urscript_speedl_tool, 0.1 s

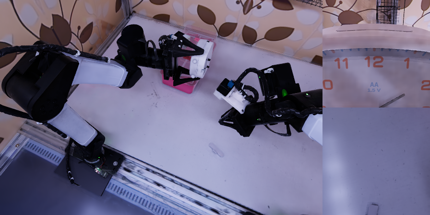R 184 545 282, -51 82 27, 61 12 78, 11. L 96 431 392, 96 -6 -27, -6 -100 4, 92. Camera 701, 0 86 51, 100 1 0

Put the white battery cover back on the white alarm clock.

speedl(in_tool([-0.066, -0.021, 0.058, -0.14, -0.64, 0.18]), a=5) # right
rq_move(227) # right
speedl(in_tool([0.000, 0.000, 0.000, 0.00, 0.00, 0.00]), a=5) # left
rq_move(114) # left
